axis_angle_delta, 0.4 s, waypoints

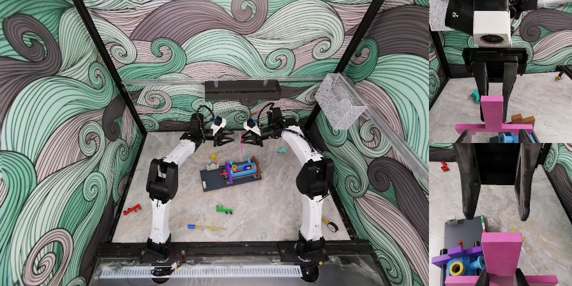R 453 -71 244, 6 89 -45, 100 -4 5, 21. L 451 -13 273, -4 -100 -7, -100 5 -4, 42. Camera -114 61 905, 64 1 -77, -1 -100 -2

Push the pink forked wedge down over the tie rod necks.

right position: 0.0 0.0 0.0; rotation: -0.83 -0.33 -0.44 0.1; gripper: 0.0
left position: 0.3 -2.0 0.4; rotation: -0.25 -0.96 0.15 0.9; gripper: 4.2
